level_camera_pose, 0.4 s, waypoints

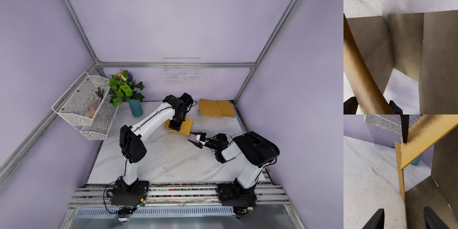R 131 676 361, -92 5 38, 33 -40 86, 44. L 49 594 417, 11 96 26, 39 -29 88, 88. Camera 798, 1 78 63, 100 -1 0
R533669340408505538533460586044 L512648354511596526539471588088

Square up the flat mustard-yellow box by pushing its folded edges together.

R517668346406500535531458585026
